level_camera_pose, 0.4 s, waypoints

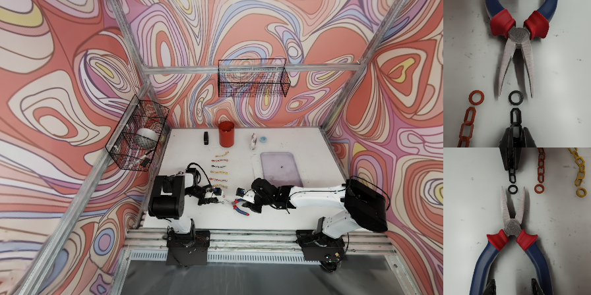R 83 826 305, -62 77 15, 21 -2 98, 29. L -64 866 334, 69 71 -11, -16 0 -99, 9. Camera 880, -3 78 63, 100 4 0
R521707326438577515521498598029 L484717334569571489484500401009

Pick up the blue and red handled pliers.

R519703323444580521535499594034 L484717334569571489484500401006
